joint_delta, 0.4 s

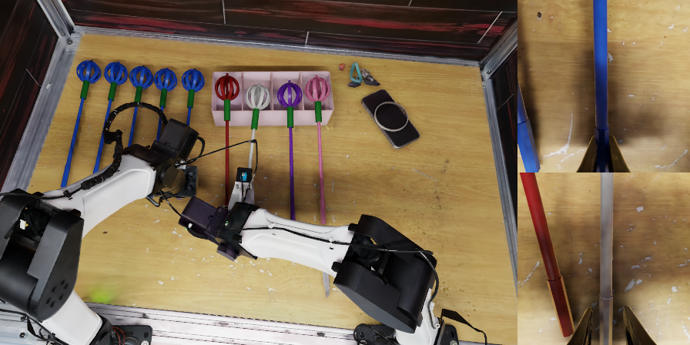R joints 62 118 78 -40 28 67, 254 24 22, 49 -8 -87, -12 -99 2, 29. L joints -25 103 60 -33 -6 -21, 331 170 18, 26 -1 -97, -5 -100 0, 11. Camera 1 6 846, 40 -2 -92, 0 -100 2

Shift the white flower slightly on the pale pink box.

R500510502508501505499 L500501496506500501499
